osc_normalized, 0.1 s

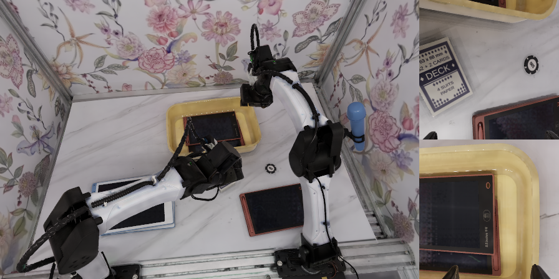R 505 -190 164, 34 17 -93, 2 -99 -17, 50. L 254 -83 139, 43 -42 -80, 4 -88 48, 76. Camera -84 -14 847, 55 -3 -84, -8 -100 -2

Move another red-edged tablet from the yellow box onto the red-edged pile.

[0.013, 0.024, -0.012, -0.009, -0.004, 0.004, -0.07, 0.058, 0.025, 0.008, 0.021, -0.006, -0.001, -0.65]
